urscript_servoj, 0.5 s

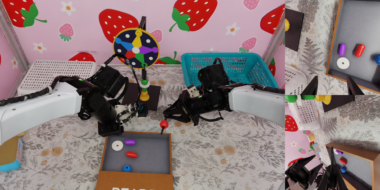R joints 16 99 62 -21 -45 52, 348 -82 132, 17 79 -59, -29 -53 -80, 14. L joints -35 95 71 -44 1 49, 306 82 122, 28 -24 -93, -96 -13 -26, 48. Camera -119 0 714, 69 1 -73, 1 -100 0
servoj([0.2835, 1.7227, 1.0883, -0.3611, -0.7810, 0.9086]) # right
rq_move(216) # right
servoj([-0.6132, 1.6665, 1.2430, -0.7746, 0.0245, 0.8530]) # left
rq_move(125) # left

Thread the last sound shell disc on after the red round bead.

rq_move(255) # right
servoj([-0.5355, 1.8488, 1.3646, -0.9690, 0.1655, 0.9726]) # left
rq_move(124) # left
